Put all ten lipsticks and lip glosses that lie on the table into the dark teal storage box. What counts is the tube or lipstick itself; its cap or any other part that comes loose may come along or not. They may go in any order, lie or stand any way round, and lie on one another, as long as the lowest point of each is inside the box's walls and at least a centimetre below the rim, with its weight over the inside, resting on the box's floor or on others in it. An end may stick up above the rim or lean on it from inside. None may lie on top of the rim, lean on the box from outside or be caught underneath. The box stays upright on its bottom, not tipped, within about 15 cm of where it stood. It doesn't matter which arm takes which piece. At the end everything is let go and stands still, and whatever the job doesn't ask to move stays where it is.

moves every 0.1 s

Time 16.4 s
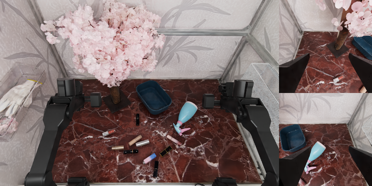C550 R586652365501563578600500498085 L431650366501562579600497500086

R495502502499498500500
R483509506497492498500
R464517510494484496500
R445526511492477495500
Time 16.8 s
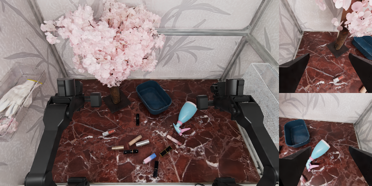C550 R577657368493568573599497513085 L431650366501562579600497500086

R428534508490471493500
R415541501489465492500
R406546490488461490500
R401550477489458490500
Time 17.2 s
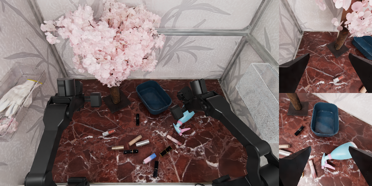C550 R543674367470580551580492560085 L431650366501562579600497500086

R401553464489457490500
R407555451490457490500
R416552441491459490500
R429550436493462490500
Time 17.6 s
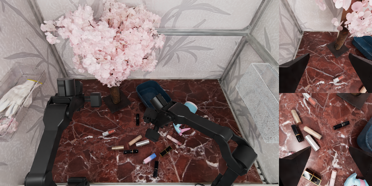C550 R507695347461591517532496595085 L431650366501562579600497500086

R443544437494466492500
R458537443495472493500
R472527456496479495500
R484515473498487498500
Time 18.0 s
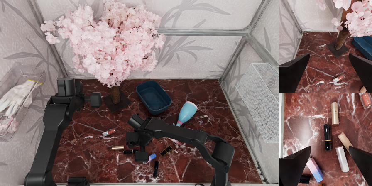C550 R492709327467594497496501600085 L431650366501562579600497500086

R495505490499495499500
R499501499
hold
hold
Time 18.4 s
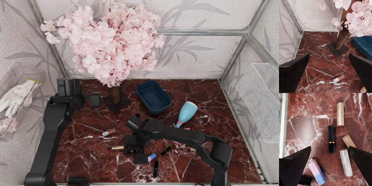C550 R491709325467594496493502600085 L431650366501562579600497500086

hold
hold
R499502500500500500460
R497505501500500500460
R496506501500500500467
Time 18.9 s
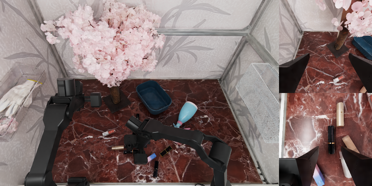C550 R490711326467594496493502600039 L431650366501562579600497500086

R496506501501500500489
R495508501501500500508
R494511500
R494512499
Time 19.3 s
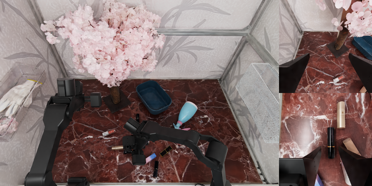C550 R488714326467594496493501600038 L431650366501562579600497500086

R495513500
R496513500
R496514499
R498508499
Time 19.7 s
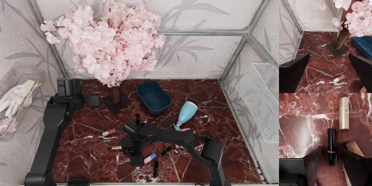C550 R487719326467594496493501600038 L431650366501562579600497500086

R499503499499499500472
R498500500500499501472
R498500501500500501485
R500500500500500500493
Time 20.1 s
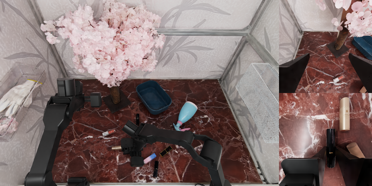C550 R486720326467594496492502600017 L431650366501562579600497500086

R500494500500500500493
R500488500500500500493
R500485501
R499484502
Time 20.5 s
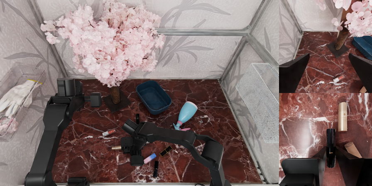C550 R486716326467594496492502600017 L431650366501562579600497500086

R499485504497508500490
R500485507494516500490
R500487509493520499490
R500489510493519499490
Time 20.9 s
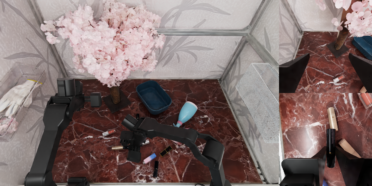C550 R486710328467594496513508599017 L431650366501562579600497500086

R500493506496511500490
R500498502498504500490
hold
hold
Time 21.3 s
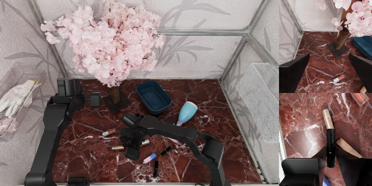C550 R486709329467594496520511597017 L431650366501562579600497500086

hold
hold
R501497509501502501490
R504494531502507501490
R511489559503514501490
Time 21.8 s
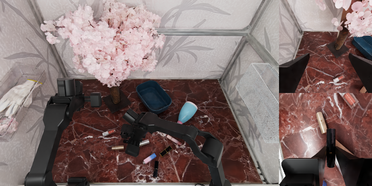C550 R487708337466594499525510596017 L431650366501562579600497500086

R522486584504521500490
R536484598504525500490
R549483600505526500490
R559484594505525500490
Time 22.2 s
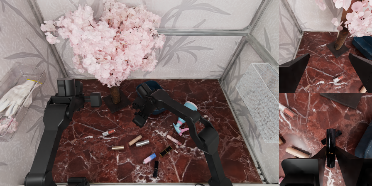C550 R502702375468593516556504583017 L431650366501562579600497500086

R561487580504523500490
R554490560503518500490
R536494535502511500490
R514497513501504500490
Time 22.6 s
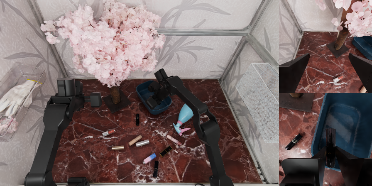C550 R521698395473593527572501569017 L431650366501562579600497500086

R501500501
hold
hold
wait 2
R500506501
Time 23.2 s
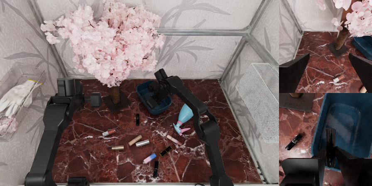C550 R520699395473593526572501569017 L431650366501562579600497500086

R499510502
R499512502
R498512502
R498512502
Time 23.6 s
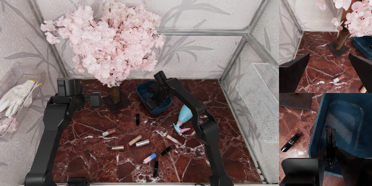C550 R520703396473593527572501569017 L431650366501562579600497500086

R499513502
R499513502
R498512502
R498513502
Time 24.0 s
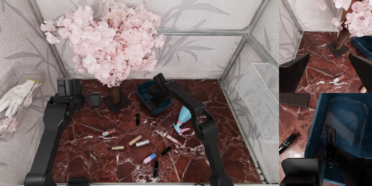C550 R519708397473593527572501569017 L431650366501562579600497500086

R498513502
R499512502
R499512502
R499506501500501500514
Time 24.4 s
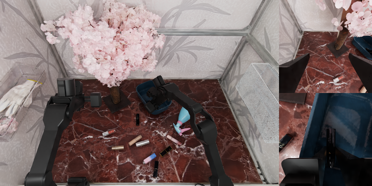C550 R519713397473593526572501569017 L431650366501562579600497500086

R499502500500501500512
R500493499500500500510
R501488498
R502485496
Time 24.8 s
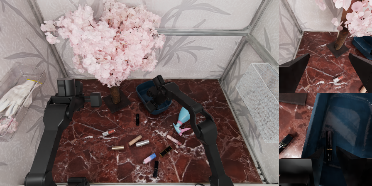C550 R519710397474593526573501569026 L431650366501562579600497500086

R503485495
R504488493
R504488493
R504489492503492497514
